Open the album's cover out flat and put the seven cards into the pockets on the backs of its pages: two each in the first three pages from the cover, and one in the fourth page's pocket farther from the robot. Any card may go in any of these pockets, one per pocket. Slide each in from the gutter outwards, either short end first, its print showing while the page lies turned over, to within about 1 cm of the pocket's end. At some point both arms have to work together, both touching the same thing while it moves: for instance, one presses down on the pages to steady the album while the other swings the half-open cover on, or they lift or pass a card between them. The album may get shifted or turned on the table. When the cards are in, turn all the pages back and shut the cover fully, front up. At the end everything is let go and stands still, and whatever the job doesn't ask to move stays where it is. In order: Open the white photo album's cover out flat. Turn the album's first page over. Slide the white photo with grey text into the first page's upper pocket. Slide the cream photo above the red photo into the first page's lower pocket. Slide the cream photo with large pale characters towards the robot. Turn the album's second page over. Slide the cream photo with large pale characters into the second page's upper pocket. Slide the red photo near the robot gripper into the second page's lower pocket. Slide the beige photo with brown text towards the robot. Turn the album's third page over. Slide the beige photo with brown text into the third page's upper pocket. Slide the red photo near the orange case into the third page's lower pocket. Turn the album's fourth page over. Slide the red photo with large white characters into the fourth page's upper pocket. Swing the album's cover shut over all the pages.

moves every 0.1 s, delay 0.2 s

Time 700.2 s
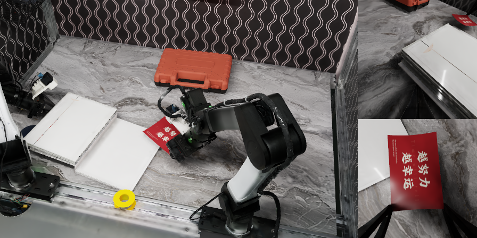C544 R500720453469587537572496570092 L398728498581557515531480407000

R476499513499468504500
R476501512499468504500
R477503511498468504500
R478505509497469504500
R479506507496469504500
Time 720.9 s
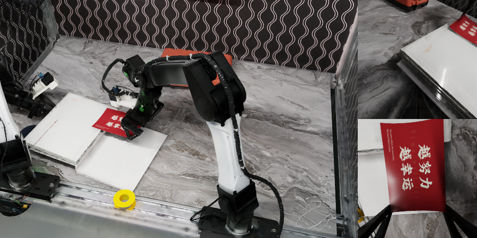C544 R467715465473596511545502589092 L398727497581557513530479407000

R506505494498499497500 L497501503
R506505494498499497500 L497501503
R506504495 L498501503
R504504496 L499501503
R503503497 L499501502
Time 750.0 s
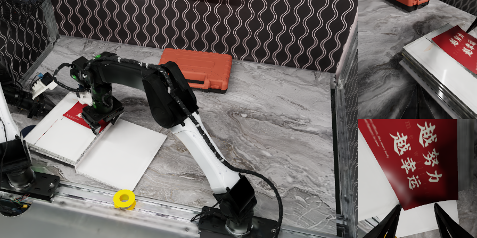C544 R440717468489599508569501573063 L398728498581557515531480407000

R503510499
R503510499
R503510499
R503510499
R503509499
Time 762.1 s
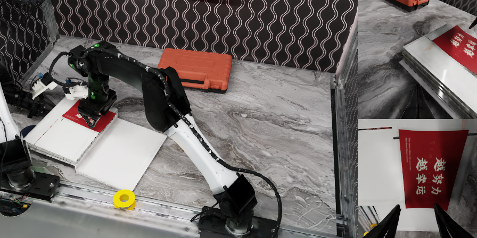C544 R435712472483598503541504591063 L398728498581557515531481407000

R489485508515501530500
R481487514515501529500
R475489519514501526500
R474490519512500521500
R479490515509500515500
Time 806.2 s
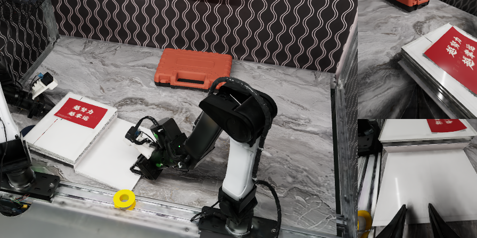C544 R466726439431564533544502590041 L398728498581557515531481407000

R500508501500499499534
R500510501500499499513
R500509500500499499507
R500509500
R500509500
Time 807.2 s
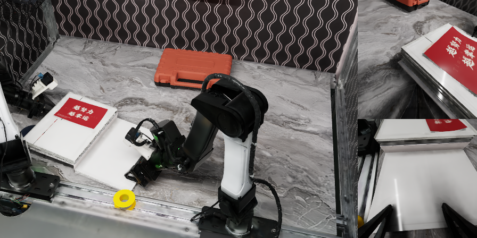C544 R465728441430562535545501589092 L398728498581557515531481407000

R500500500500500500500
R500500500
hold
hold
R500502500 L503498498
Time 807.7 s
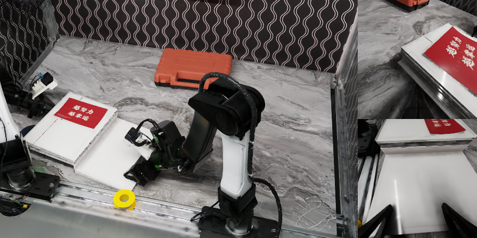C544 R464728441429560535545501589092 L398728498581557515531480407000

R500503499 L506496497
R500503499 L508491495505501499500
R500503500 L509486494511502498500
R500503500 L510479493516503497500
R500503499 L510475495521504496500
R500503500 L512468498517504497500
R500503500 L514463499512503497500
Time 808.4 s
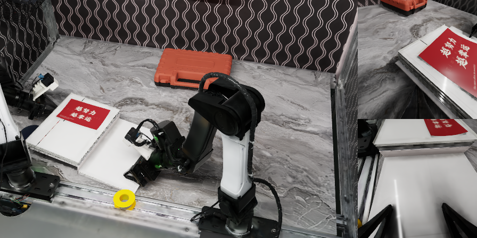C544 R464728441429560535545501589092 L400724496581555519529490405000

R500503500 L519457501506502497500
R500503500 L524454500503501497500
R501503499 L521463499499500496500
R501504499 L522463497497499495500
R501504499 L523463496496498495500
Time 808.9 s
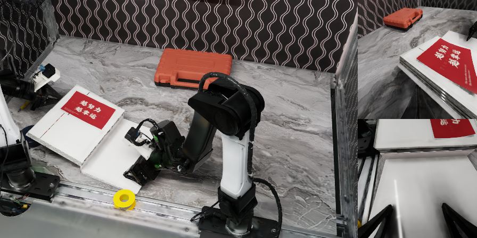C544 R464727441428560535545500589092 L406710497581553523525504403000

R501503499 L524462496497499496500
R502503498 L527460493498499497500
R502504498 L529462491497499497500
R502503498 L528464490497498497500
R502503498 L530467489497498498500
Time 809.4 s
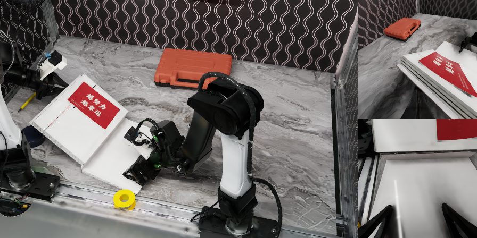C544 R464727442428560536545500589093 L415698494582552522525502403000

R502503498 L531472489498497498500
R502503498 L530477490498497499500
R503497497 L531483491499496500500
R504492496 L532485494499495501500
R505489496 L528489497500494502500
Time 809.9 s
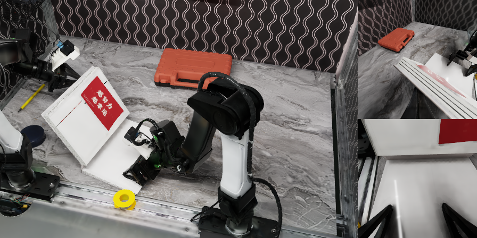C544 R464727442428560535545500589092 L429686487585550518522498402000

R505475496499500499500 L529490499502493502500
R504460497500500500500 L531493500503493502500
R501459500 L523495504504493501500
R497454504503500504500 L516494509505492500500
R498457502502500503500 L511494513506491500500
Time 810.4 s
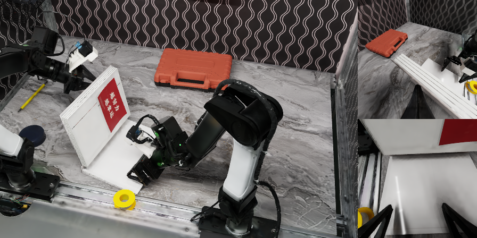C544 R467720439431564534545501589093 L444685479584552513519494402000

R497452502502500504500 L512493511507493500500
R489444507504500506500 L509492511507494500500
R482444510504500507500 L504492513508494500500
R480451510503500506500 L500492515508494499500
R479457510503501505500 L500492514508495499500
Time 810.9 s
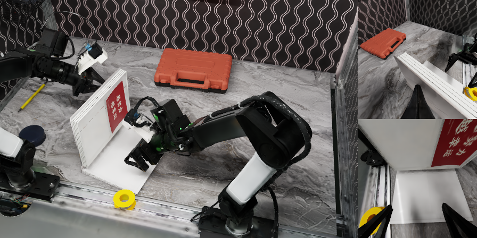C544 R466706440431564534545501589093 L447685478583553516523492403000

R478462509503501505500 L500492513508496499500
R478467509503501505500 L500492513508496499500
R481471510502501505500 L500493511507497499500
R483473509503501505500 L500495508505498500500
R484473508503501506500 L500497505503499500500
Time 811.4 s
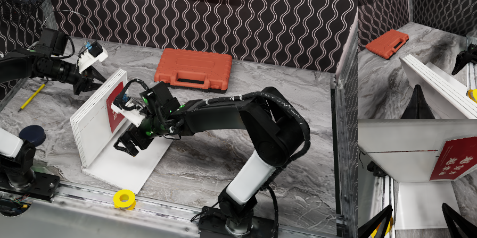C544 R460698443431564533544501590093 L447684481583552521526496404000

R485473507504500506500 L500499502
R485473507504500507500
R485473507504500507500
R484473507504500507500
R484473506504500507500
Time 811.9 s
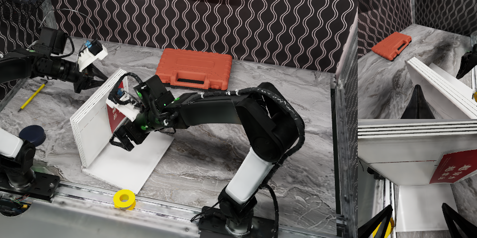C544 R457695444431565533545502590093 L447683482583551523527499404000

R486475506504501507500
R489477505504501507500
R490479505504501507500
R490479505504500507500
R490478505505500507500
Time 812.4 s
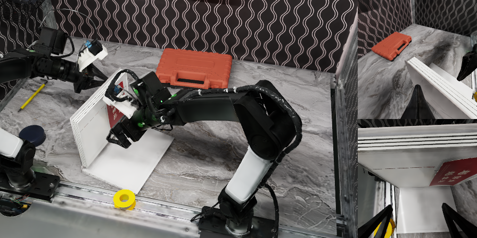C544 R456694445432565533545502589093 L447683482583551523527499404000

R490478505505500507500
R490479504504500507500
R492483504504500506500
R495488503503500505500
R498492501502500503500
R500495500
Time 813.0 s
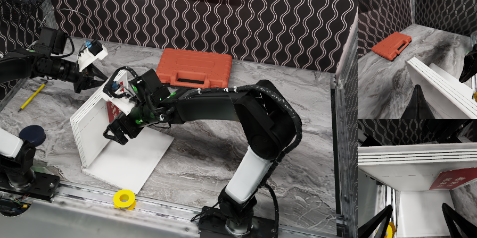C544 R454690446429561535545501589093 L447683482583551523527499404000

R501497499
R501498499
hold
hold
R501502499
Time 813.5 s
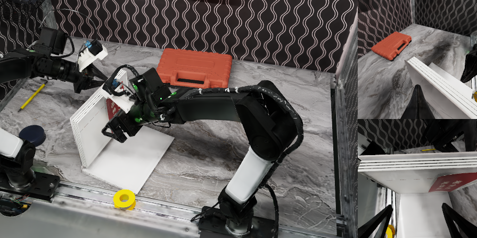C544 R453688446428559536545501589093 L447683482583551523527499404000

R501502499
R501502499
R501502499
R501502499
R501502499
R501502499
R501502499
R501502500
R501503500
R501500500 L504499499
R501497501500502499500 L509498498
R505497499 L514499496
R509496498 L515499498
R512497497 L518500499502497500500
R514502495 L519502499502495500500
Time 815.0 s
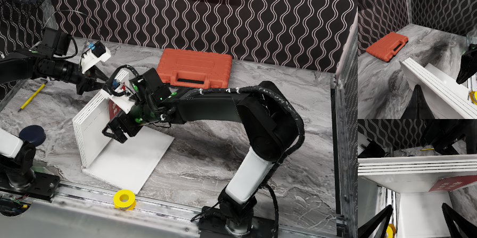C544 R454687446428559536545501589093 L451683478584552519523498403000

R514510495 L522505498502495500500
R512513496498500498500 L523510498501494500500
R513515497 L523513499501493500500
R515515497 L523516500500493501500
R517516494 L522517502501493500500
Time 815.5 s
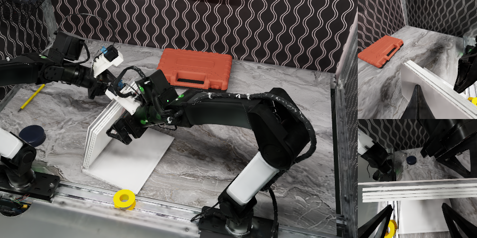C544 R458688443428559537546501589093 L461684473584551517521498402000

R517516493 L522517502501492500500
R517518493 L521518502502492500500
R516519493 L521518502502493499500
R514519494 L519518504503493499500
R512518495502498502500 L518519504503493498500
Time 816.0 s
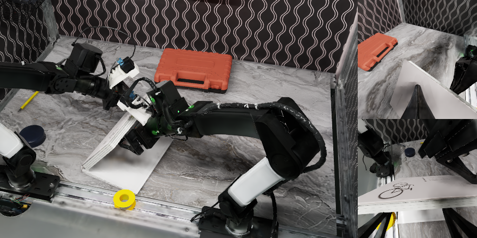C544 R466696440430561536547502588093 L471690468583553517521498402000

R513519500503497504500 L508505508503493498500
R514520503504497506500 L500492512503493498500
R515521508505496507500 L488477517503494498500
R513519510505494507500 L480466519503495498500
R509514513506493508500 L471462522502496498500
